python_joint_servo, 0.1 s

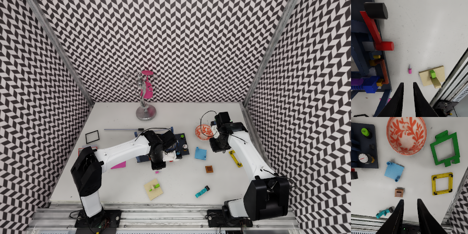R joints 8 81 70 -64 2 -5, 290 -271 146, 23 0 -97, 21 -98 5, 28. L joints -51 107 86 -67 0 27, 224 27 86, 1 -2 -100, -98 -19 0, 18. Camera -107 -60 880, 63 0 -77, 0 -100 -1
right.servo_j([0.132, 1.422, 1.216, -1.122, 0.030, -0.095])
right.gripper.move(0.028)
left.servo_j([-0.897, 1.872, 1.494, -1.161, -0.005, 0.478])
left.gripper.move(0.018)

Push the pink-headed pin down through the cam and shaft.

right.servo_j([0.114, 1.395, 1.258, -1.161, -0.045, -0.140])
right.gripper.move(0.027)
left.servo_j([-0.900, 1.898, 1.448, -1.116, -0.007, 0.486])
left.gripper.move(0.017)
